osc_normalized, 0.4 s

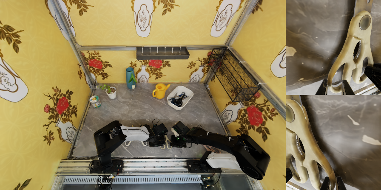R 132 -127 18, 0 37 -93, -1 -93 -37, 8. L 136 -46 26, -1 -40 -92, 2 -92 40, 19. Camera -126 69 888, 63 1 -77, 0 -100 -1

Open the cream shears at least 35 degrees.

[-0.004, 0.000, 0.000, -0.003, 0.004, 0.000, 1.00, -0.002, -0.007, -0.016, 0.000, 0.000, 0.000, 0.59]
